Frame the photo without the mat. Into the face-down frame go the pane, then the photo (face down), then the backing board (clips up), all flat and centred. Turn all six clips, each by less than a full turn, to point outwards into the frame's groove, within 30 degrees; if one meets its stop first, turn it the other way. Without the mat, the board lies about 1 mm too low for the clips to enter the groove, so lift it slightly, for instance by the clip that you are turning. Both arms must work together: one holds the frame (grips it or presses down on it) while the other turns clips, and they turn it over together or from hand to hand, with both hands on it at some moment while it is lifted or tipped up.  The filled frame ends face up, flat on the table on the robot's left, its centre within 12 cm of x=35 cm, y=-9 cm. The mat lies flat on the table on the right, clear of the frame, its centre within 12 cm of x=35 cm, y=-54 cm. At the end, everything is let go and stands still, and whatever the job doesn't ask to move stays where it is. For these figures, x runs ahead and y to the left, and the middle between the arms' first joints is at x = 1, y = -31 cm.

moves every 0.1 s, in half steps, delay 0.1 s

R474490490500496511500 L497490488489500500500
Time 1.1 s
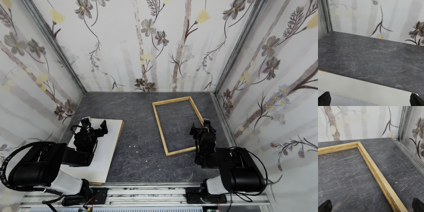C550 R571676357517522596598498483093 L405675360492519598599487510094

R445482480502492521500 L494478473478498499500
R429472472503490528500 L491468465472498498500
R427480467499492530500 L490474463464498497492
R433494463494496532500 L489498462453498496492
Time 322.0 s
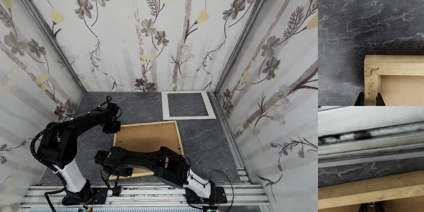C550 R458697291502600500400502508007 L429696353498599512599501511013

R498500499499466502494
R498500499499478502494
R498500499499486502494
R498500499499490502494
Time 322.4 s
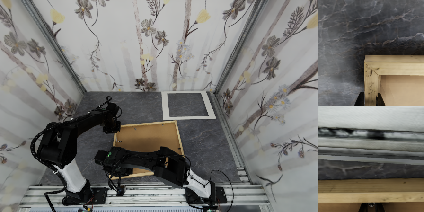C550 R458697291502600500400502493007 L429696353498599512599501511013

R498500499499492502494
R498500499499494502494
hold
hold
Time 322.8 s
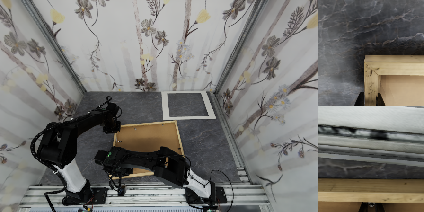C550 R458696291502600500401502489007 L429696353498599512599501511013

hold
hold
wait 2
R498500499500502500514
R498500499500502500510
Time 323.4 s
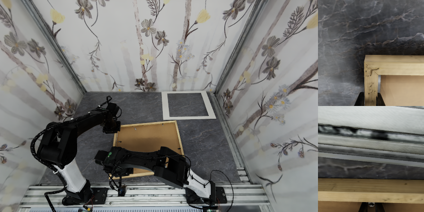C550 R458696291502600499401501488008 L429696353498599512599501511013

R497500501500502500508
R492500503
R487488505506500507500
R485476509507500510500
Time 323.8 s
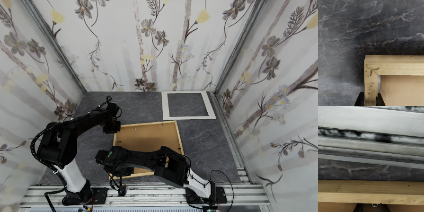C550 R459696291503600497401502489017 L429696353498599512599501511013

R482462510508500512500
R482456511509500515500
R484468510506548511500
R487482509504594506500
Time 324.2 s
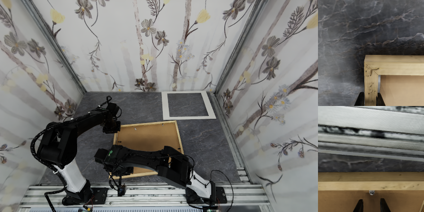C550 R458691291498600498400498490017 L429696353498599512599501511013

R489496510501634503500
R490502508499654502500
R490502508499664502500
R490502508499668502500
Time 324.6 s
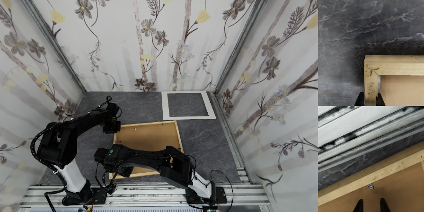C550 R458690291497600499411498546017 L429696353498599512599501511013

R519502506501632503500
R549502504502596505500
R559498505504562506500
R555490509506546511506
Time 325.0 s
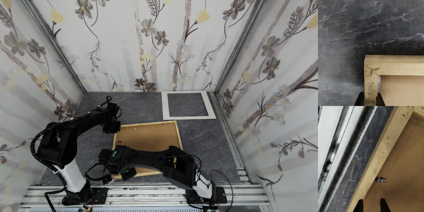C550 R466691289501600499453502588017 L429696353498599512599501511013

R545492512508538517506
R544500509507530514500
R546502510508528512500
R537502510508526512500
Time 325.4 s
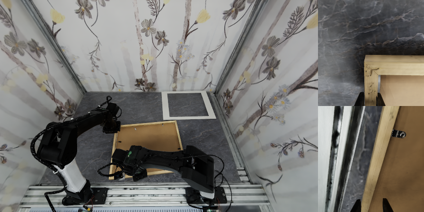C550 R479689288499600499470500595022 L429696353498599512599501511013

R534502511508524512500
R523502513508520510500
R514504513508518510508
R509508513507514508508
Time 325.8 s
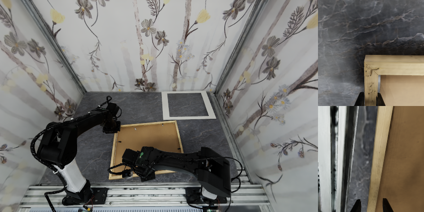C550 R488688288497600500480499598024 L429696353498599512599501511013

R507510514507514508500
R502510514507512508500
R500508515507510508500
R498506514507508508500
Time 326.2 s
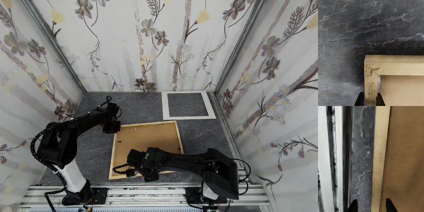C550 R492689287496600501485499599030 L429696353498599512599501511013

R498506514508508506500
R499508513506508505500
R493508515506506505500
R489508515506506505500
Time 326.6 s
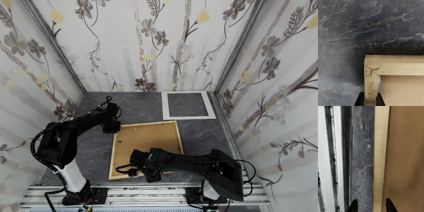C550 R495689287496600501488499599030 L429696353498599512599501511013

R484506515506504505500
R483504514506504505500
R483504514506502505500
R483504514506502505500
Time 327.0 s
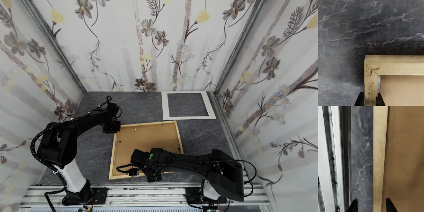C550 R495690287495600501489499599030 L429696353498599512599501511013

R485504513506502505500
R491504509505502502500
R495506506
R499506502
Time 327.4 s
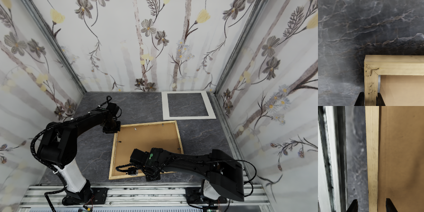C550 R493689289492600504490496599030 L429696353498599512599501511013

R502506501
R503506499
R503506497
R503506497
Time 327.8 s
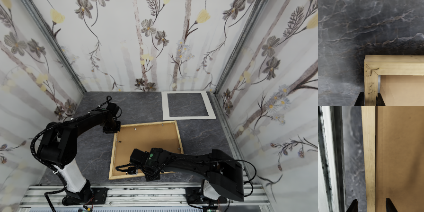C550 R493690289492600505490495599030 L429696353498599512599501511013

R503504497
hold
hold
hold
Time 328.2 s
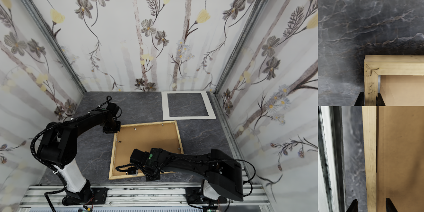C550 R493690289493600504490495599030 L429696353498599512599501511013

hold
R501506503499500497500 L500500500500500500514
R500512504497500497500 L500500500500500500513
R503522503496498494500 L500500500500500500511
R505524502495498491500
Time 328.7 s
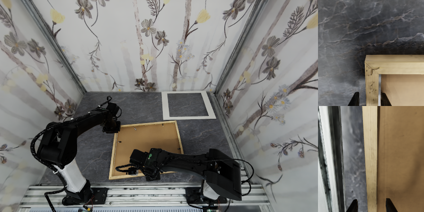C550 R494692289495600504490496599030 L429696353497599513600502509024

R504526500495498491500 L505488502504496495500
R505528498493498490500 L506474505507496494500
R503518499496498494500 L505462509511496494500
R500506500 L507454510514496493500
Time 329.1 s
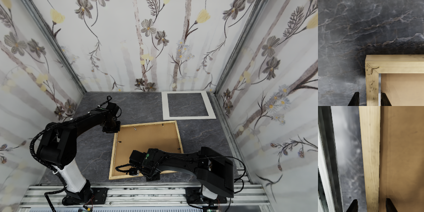C550 R495696289501600501491499600030 L429695354497599514600501508024

L535464514505510494494
L562480517496526498494
L562494513492526499500
L572512506484532502500
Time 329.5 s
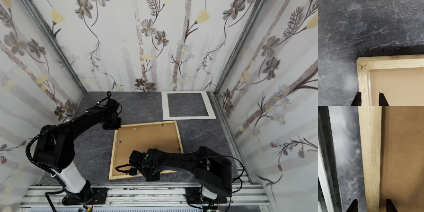C550 R495697289502600501491499600030 L432688357499598520600500505020

L571524499477536503500
L555522499479528502500
L567518497479534502500
L564518494477534503500
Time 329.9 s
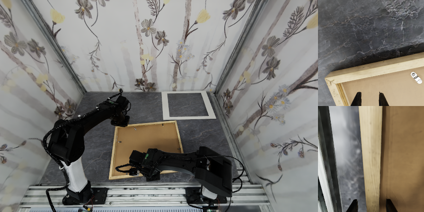C550 R495697289502600501490499600030 L445688361501599517599501485020

L559518496479530504500
L556522492479528502500
L542522484479526504500
L538520489479522502500
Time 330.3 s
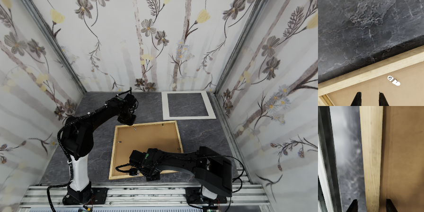C550 R495697289502600501490499599030 L454688363502599512595502469020

L534520487481520503500
L529522485481516503500
L523522482483512503500
L515522482485554504500
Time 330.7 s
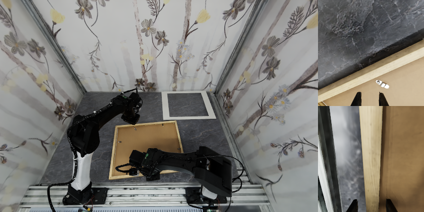C550 R495697289502600501490499599030 L460687365501600509591502459020

L508522482489596506500
L503522484490632508500
L504522486491652509500
L504522486491662509500
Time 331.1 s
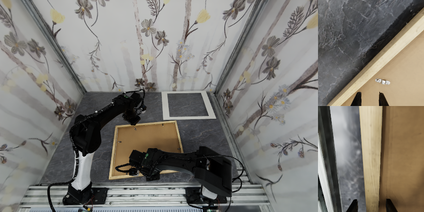C550 R495697289501600501490499599030 L460688364501600507566505425020

L505522489493666510500
L503522488493668510500
L505522489494670508500
L503522488493670510500
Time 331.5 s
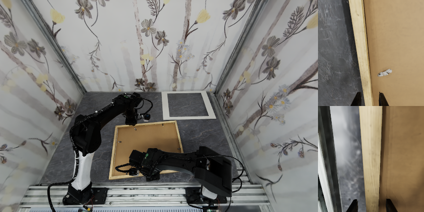C550 R495697289501600501490499599030 L460688364501600507493507401020

L503522488493670510500
R500500500500500500488 L505528489492624507500
R500500500500500500488 L505534489492578503500
R500498500500500500493 L505540489490538502500
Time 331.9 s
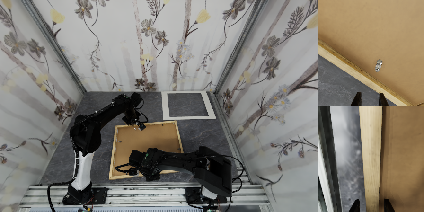C550 R495697289501600501490499599022 L460688364501600507429506430020

L503542488491518500500
R500500500500500500490 L503542484488508501500
R500500500500500500490 L502542481488504501500
R500500500500500500487 L502538481487502501500
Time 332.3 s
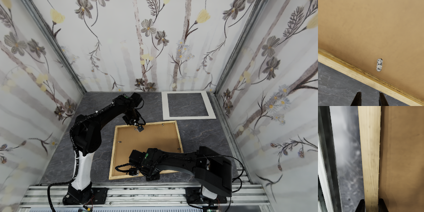C550 R494697290501600501490499599013 L461688365502600508421506439020

R501500498500500500488 L500536480487500501500
R501500498500500500488 L500536480487500501500
L500536480487500501500
L500532480488500501500
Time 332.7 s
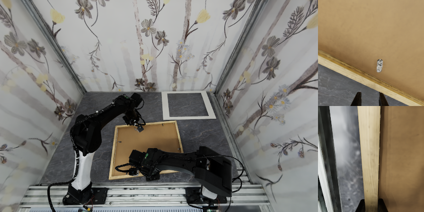C550 R494697290501600501490499599013 L460690365501600508420505440020

L502520486491498500500
L504506491
L504498495
L503496497
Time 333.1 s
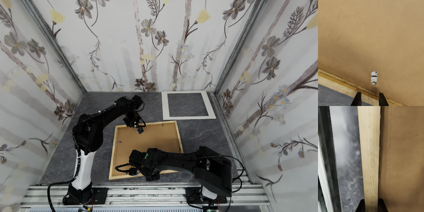C550 R494697290501600501490499599013 L460693363500600503420502440020

hold
hold
hold
L500498496500492500500
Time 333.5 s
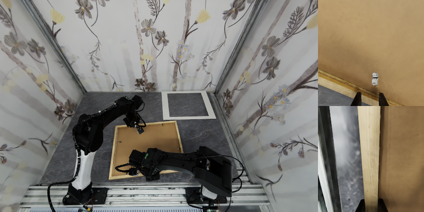C550 R494697290501600501490499599013 L461693362501600503420503440020

L500498489500484500500
L500504489498486499500
L498510490497490501500
L499508497497496501500
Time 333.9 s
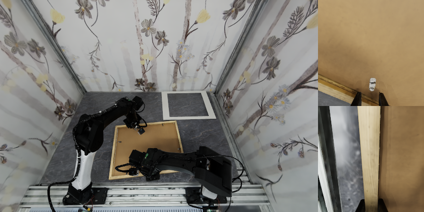C550 R494697290501600501490499599013 L461694361500600501423501436020

L498514499
L496514498
L497518497497500503500
L497522497
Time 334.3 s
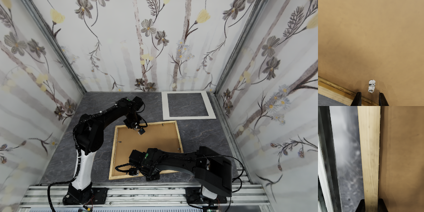C550 R494697290501600501490499599013 L461695361500600501424500435020

L496522498495500502500
L496518498
L498512499
L499506502
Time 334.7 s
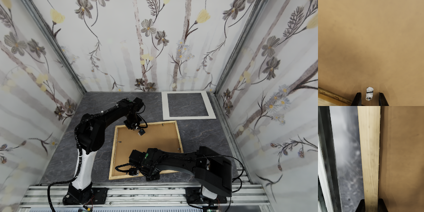C550 R494697290501600501490499599013 L461697360499600499424498435020

L499504502
L499504502
L499504502
L499504502
L499504502
L499504502
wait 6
L500500500500500500495
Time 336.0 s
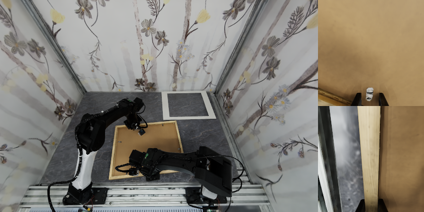C550 R494697290501600501490499599013 L461698360499600498424498435019

L502498501500500500495
L500498500500500500493
L498498499499500502495
L496498498499500502495
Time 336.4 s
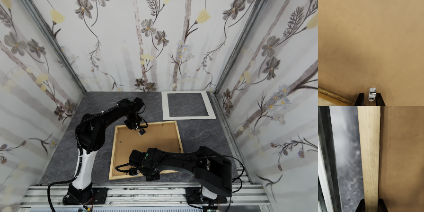C550 R495697290501600501490499599013 L461698360500600499424499435012

L496498498
L496498498
hold
hold
L496498498501500503493
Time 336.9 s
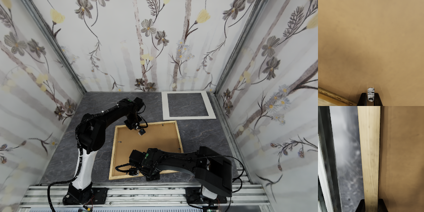C550 R495697290501600501490499599013 L461698360500600498424499435008

L496498498501500503493
L496498500501500503494
L496498500
L496498500
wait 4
L498492499
L498486499
L498486499
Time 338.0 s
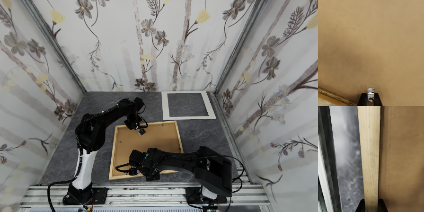C550 R495697290501600501490499599013 L461698360500600498424499435008

L498486499
L498488499
L498490499
L498490499500488500494
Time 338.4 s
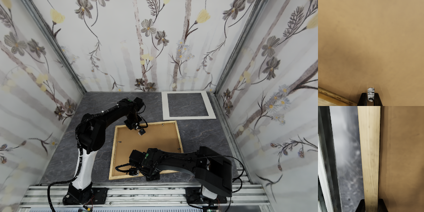C550 R495697290501600501490499599013 L461697360499600498424498435008

L499492502500478500494
L499492502500468500494
L498492504500462500494
L500494504501458498494
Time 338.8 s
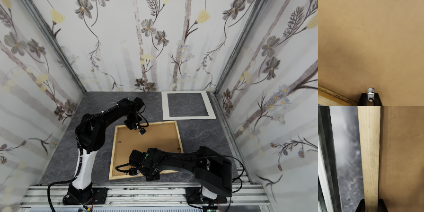C550 R495697290501600501490499599013 L461697360499600498429498430008

L502496505501458498494
L502496505501458498494
L502496505500458500494
L502496505502426501494
